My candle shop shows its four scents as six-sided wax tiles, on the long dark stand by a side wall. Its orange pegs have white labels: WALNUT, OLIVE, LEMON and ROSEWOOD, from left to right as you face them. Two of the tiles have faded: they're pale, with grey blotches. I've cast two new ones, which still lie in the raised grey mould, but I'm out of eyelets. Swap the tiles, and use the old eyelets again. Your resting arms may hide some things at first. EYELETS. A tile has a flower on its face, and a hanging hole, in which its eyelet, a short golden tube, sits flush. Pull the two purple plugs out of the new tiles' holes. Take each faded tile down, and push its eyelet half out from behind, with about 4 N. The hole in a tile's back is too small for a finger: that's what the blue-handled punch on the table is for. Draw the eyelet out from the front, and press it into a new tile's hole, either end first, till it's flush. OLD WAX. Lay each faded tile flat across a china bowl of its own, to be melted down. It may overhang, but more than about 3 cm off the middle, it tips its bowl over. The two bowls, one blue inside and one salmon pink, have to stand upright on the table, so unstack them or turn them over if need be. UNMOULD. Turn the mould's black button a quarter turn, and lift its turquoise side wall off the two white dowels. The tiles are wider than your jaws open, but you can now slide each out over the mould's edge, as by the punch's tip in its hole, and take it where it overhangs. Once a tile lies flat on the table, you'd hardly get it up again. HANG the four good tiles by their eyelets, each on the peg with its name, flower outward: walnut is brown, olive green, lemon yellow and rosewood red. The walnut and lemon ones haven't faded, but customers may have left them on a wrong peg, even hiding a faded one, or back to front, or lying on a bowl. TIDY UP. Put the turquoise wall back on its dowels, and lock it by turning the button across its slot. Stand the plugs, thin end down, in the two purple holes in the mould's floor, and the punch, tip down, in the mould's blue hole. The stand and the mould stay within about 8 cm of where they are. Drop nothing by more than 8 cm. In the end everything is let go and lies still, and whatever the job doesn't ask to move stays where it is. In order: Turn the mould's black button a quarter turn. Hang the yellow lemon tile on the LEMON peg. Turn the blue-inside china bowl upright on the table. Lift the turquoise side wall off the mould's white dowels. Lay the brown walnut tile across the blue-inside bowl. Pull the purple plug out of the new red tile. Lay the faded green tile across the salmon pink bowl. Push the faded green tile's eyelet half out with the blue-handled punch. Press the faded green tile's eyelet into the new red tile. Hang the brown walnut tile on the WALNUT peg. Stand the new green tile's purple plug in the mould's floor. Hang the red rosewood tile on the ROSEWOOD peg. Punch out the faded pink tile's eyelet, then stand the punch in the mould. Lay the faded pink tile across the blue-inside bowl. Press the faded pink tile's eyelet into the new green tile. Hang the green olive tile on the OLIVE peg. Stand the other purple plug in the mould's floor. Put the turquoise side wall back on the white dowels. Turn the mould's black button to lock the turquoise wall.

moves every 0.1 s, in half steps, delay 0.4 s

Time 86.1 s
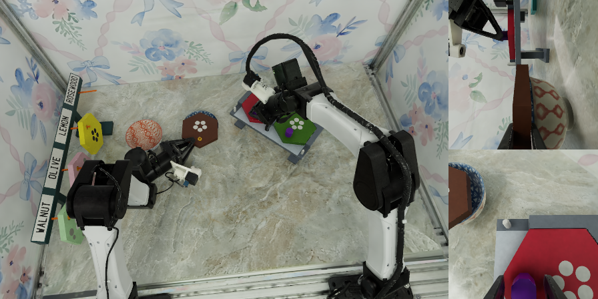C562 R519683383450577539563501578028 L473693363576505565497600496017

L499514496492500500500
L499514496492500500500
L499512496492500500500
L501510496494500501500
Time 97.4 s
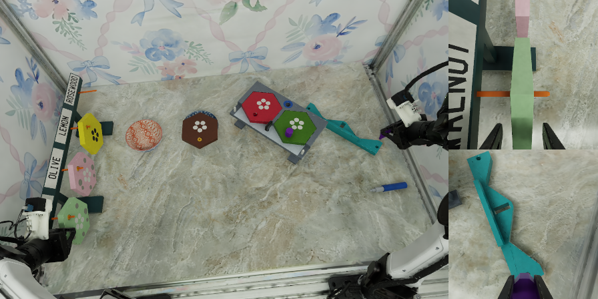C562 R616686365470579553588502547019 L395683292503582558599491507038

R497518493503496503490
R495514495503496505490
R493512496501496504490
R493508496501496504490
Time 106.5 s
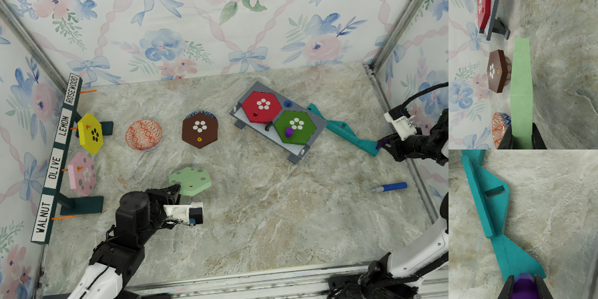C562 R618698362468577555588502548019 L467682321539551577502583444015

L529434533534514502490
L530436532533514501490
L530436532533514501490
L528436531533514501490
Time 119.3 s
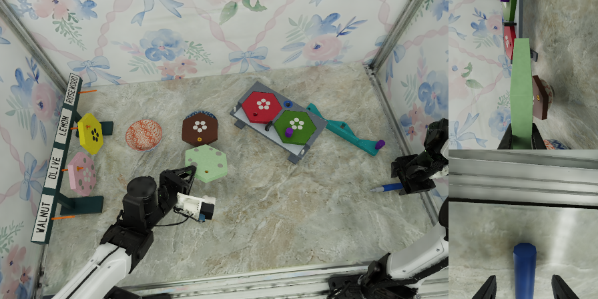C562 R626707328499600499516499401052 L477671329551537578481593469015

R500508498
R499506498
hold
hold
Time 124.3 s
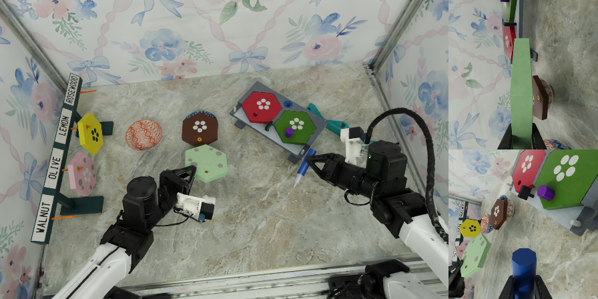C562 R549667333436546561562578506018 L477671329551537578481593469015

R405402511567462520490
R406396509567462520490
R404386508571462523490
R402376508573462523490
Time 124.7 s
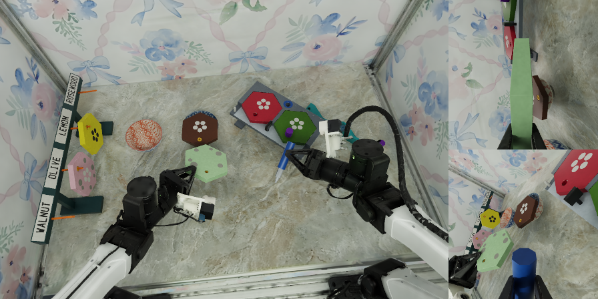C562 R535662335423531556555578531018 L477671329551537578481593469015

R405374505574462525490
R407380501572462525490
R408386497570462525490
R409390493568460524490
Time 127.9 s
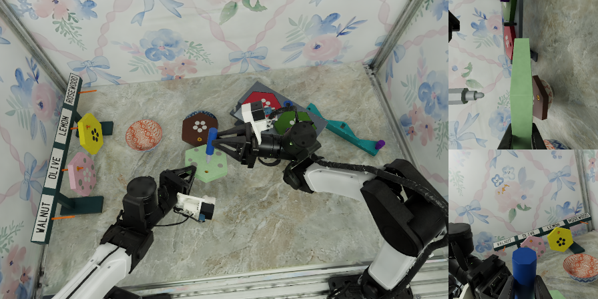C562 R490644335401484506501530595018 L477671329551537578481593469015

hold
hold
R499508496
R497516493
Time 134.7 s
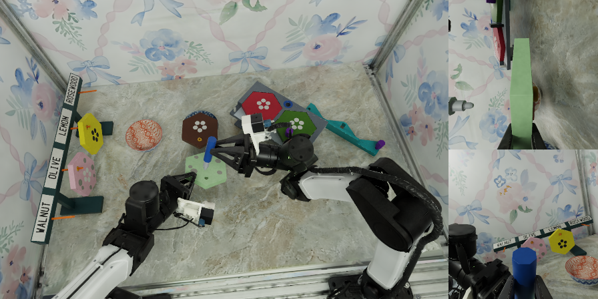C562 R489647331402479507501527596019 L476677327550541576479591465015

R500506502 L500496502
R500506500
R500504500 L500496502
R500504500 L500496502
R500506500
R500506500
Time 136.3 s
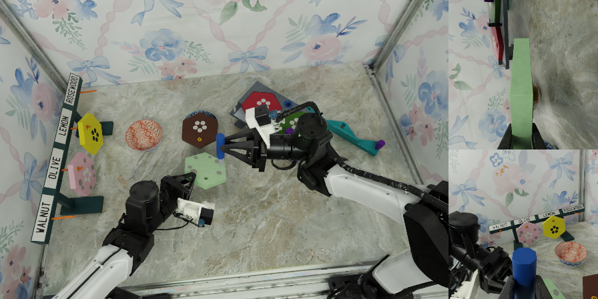C562 R495643331400503506506519598019 L476677327550542576478591465015

R574582447500480438490 L500492500495510495490
R578580448499480440490 L499488498488518489490
R578576448501482441490 L501484496483526486490
R579572451503482443490 L506478493479532483490
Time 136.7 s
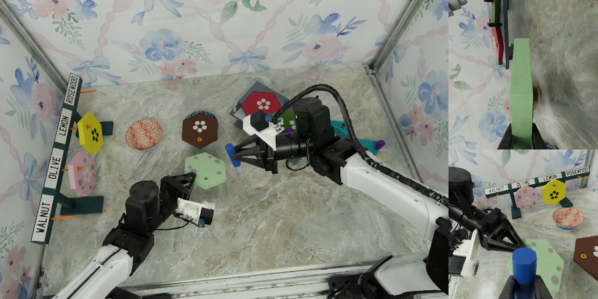C562 R503652328405532501506516599019 L476677327550542576478591465015

R579566453503482443490 L513482487477538482490
R580562455503482443490 L517494481471540483490
R580556457505484444490 L518508477451516464490
R580556457505484444490 L516514475429492444490
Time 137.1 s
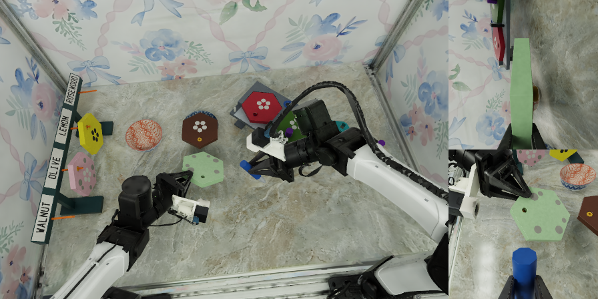C562 R513663323419559496504511599019 L474675328555542573481591462015

R580556457504484446490 L516514475412472430490
R580560455502484445490 L510512482401458422490
R580566449499486442490 L507510489398452419490
R582570447499486440490 L504506493396448416490
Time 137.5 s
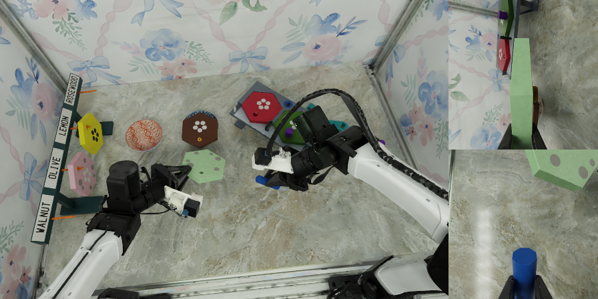C562 R524674319439579495500506600019 L474671328566542563487588455015

R584568448499486440490 L504506493394446416490
R586564450499488440490 L504506493394446416490
R578566456500490447490 L504506493396448418490
R568566462498492454490 L503506495405452424490
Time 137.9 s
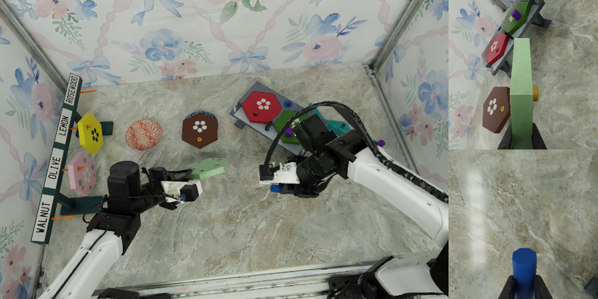C562 R535682316462592498495500600019 L475672327568543559526562426015

R555556468498494465490 L503504495420460436490
R534550479497496477490 L503504497431466445490
R518546484495496487490 L503504497440472451490
R510544484492498492490 L503504497446476459490
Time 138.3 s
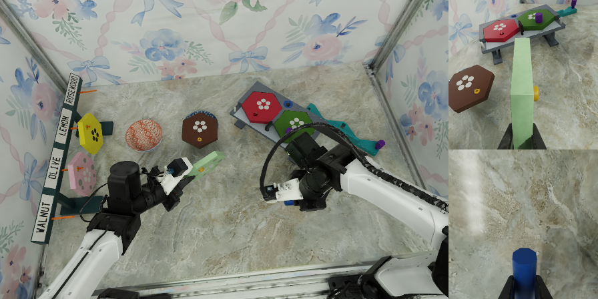C562 R545692311488599500489499599019 L475673326568544559561510422015

R509544479489498493490 L503504497453480464490
R507540477489498495490 L503504497460484470490
R507530477489498495490 L503502497470490479490
R507528477487498495490 L503502497467486474490
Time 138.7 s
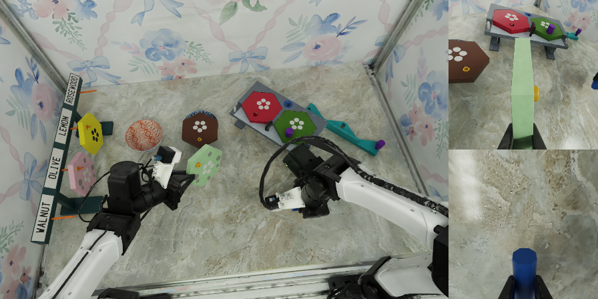C562 R550698310498600504487496599019 L475673326568544558572471437015

R507530477487498495490 L503502497462484471490
R508534473485498494490 L502502499455480465490
R511536472485498492490 L502502499453478462490
R510528474485498494490 L502502499438468451490
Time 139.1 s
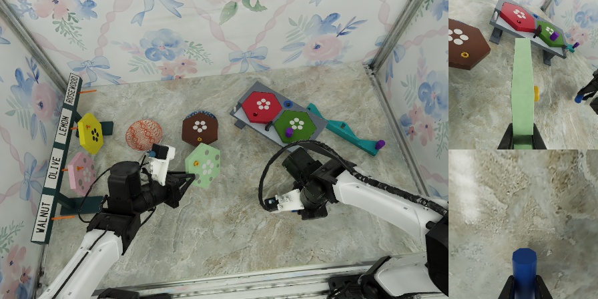C562 R550702311498600505487495599019 L475673326568544558573453451015

R508522473485498494490 L502502499426460440490
R509518471487498495490 L502502499415454431490
R511516472485500494490 L502502499410452428490
R511516470485500494490 L502502499433466445490
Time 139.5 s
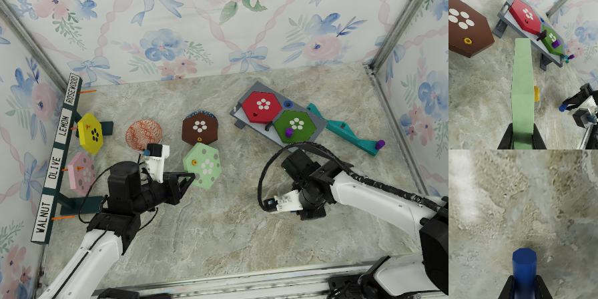C562 R550704311498600505486495599019 L475674326568544558569434469015

R511516470485500494490 L502502499455480465490
R511514472485500494490 L502502499473490482490
R508510475487500495490 L502502499484496490490
R502504482492500498490 L502502499489500493490
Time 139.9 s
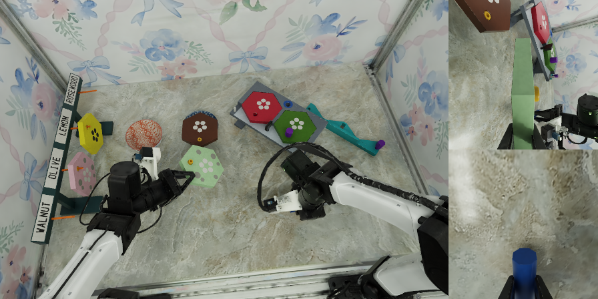C562 R550705311498600505486494599019 L475674326568545558548413510015

R500500490 L502502499493502496490
R499498496 L502502499495502497490
hold
hold
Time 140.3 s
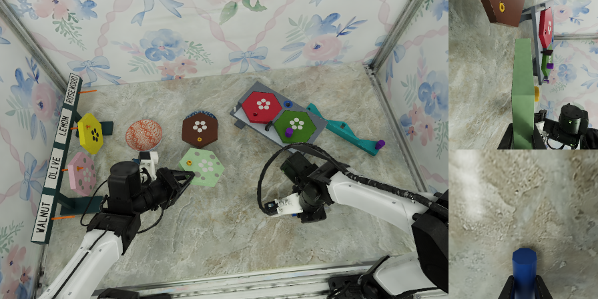C562 R551707309501600500486500599019 L475674325569545557538411524015

hold
hold
hold
R500498502502500500527
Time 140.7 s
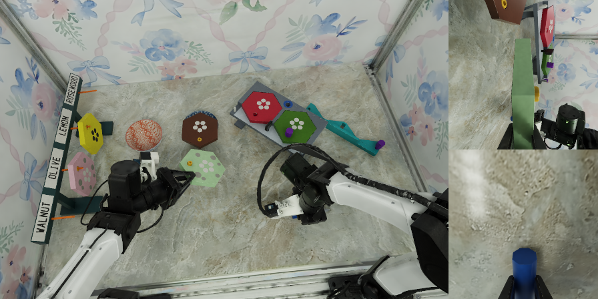C562 R551707307501600498485502599019 L476674325570545556536411527015

R500498502500500500527
R500498502502500500523
hold
hold
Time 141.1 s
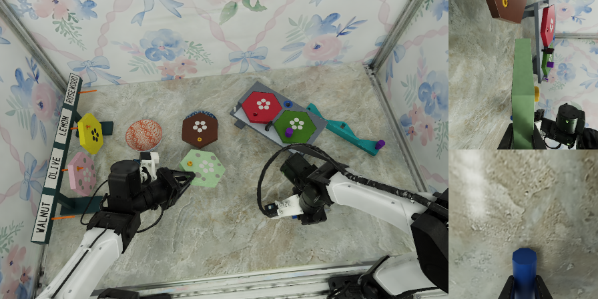C562 R551707307501600498485502599020 L476674325570545556536411527015

hold
R500470502
R500444502
R484416509499504506500
R467402517498508510500
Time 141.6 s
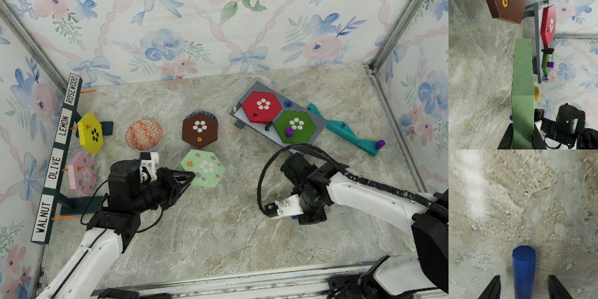C562 R551707307501600499485501599044 L476674325570545556536411527015

R446418520492514517483
R437438516487520520483
R433458513485520521491
R428466516482522523500
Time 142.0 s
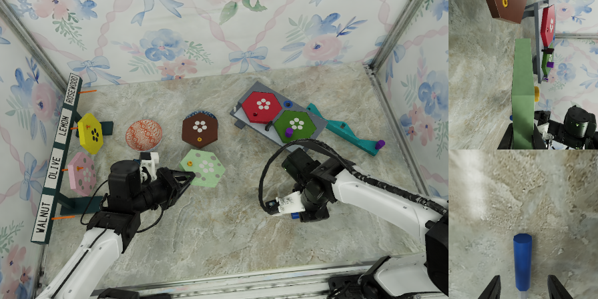C562 R550699309499600500486500599044 L476674325570545556536411527015

R422466519484524525500
R419464522485524527500
R416462526485524529500
R414462527485524529500
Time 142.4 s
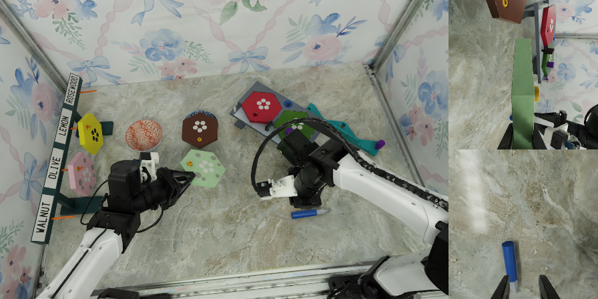C562 R541688313489599499495501600028 L476674325570545556536411527015

R415462530485524527500
R413462529487524530500
R410460533487524530500
R412462533487522530500
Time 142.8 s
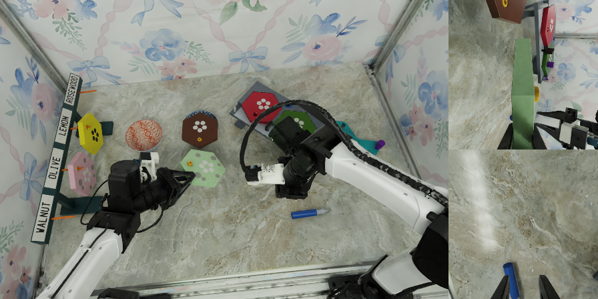C562 R530682317476597496506506600028 L476674325570545556536411527015

R407462538489522530500
R405462539488524532500
R406462542490524533500
R403460545490524535500
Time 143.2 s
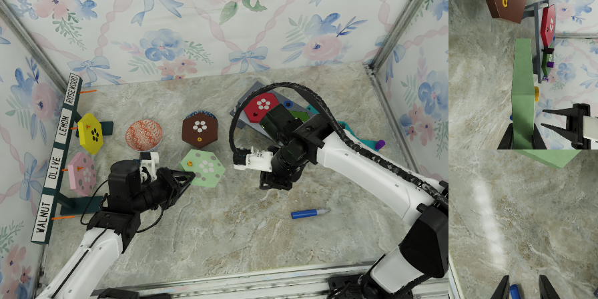C562 R519676321464593494516513598028 L476674325570545556536411527015

R400458549492524535500
R400460549492522535500
R400458549494522536500
R398456550494522536500
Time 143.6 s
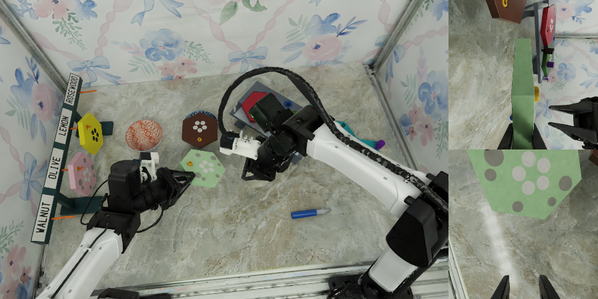C562 R508671325452587494526520594028 L476674325570545556536411527015

R400454551494522536500
R403464547496522534500
R412474541497518530500
R422484537498516526500
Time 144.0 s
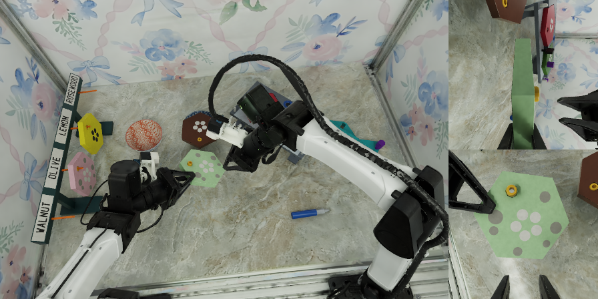C562 R496666330440580497534529590028 L476674325570545556536411527015

R430484537500512525500
R442492530501508521500
R453496524504504517500
R461502520507502514500
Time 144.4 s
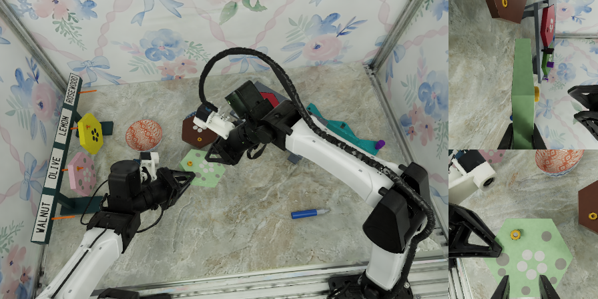C562 R485663334432573500539536585028 L476674325570545556536411527015

R466510515506500512500
R471520512504500507500
R473526510505500505500
R473526512505500505500
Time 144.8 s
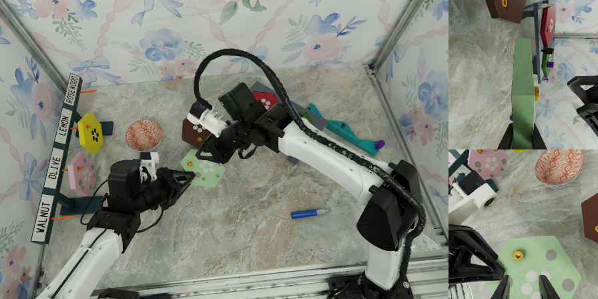C562 R480662336428569503541540582028 L476674325570545556536411527015

R476522515505500505500
R479516518505500505500
R481514518505502505500
R483514519505502505500
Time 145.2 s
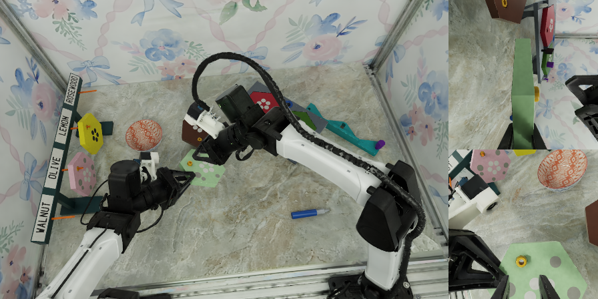C562 R478663335426568503540540582028 L476674325570545556536411527015

R484514517
R484512517505500503500
R486510515
R489508510
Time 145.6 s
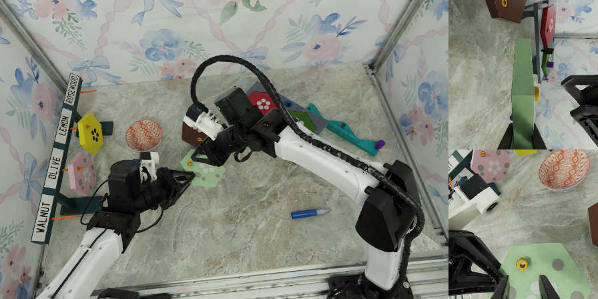C562 R478664335426567503540541582028 L476674325570545556536411527015

R494498507
R497490505
R499490504
R500492502
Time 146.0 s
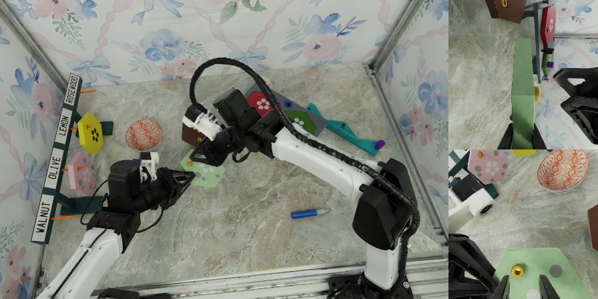C562 R476667336426567503540541582028 L476674325570545556536411527015

R500492502
R500492502
R498492500
R500494500
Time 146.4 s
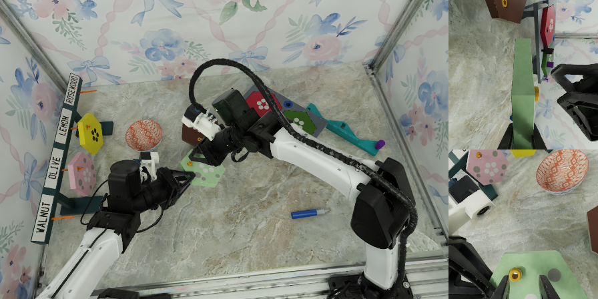C562 R476667337425566504540540582028 L476674325570545556536411527015

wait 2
R496502493
R491508486500500502500
R490510483
R491516484
R495520487
R498520489
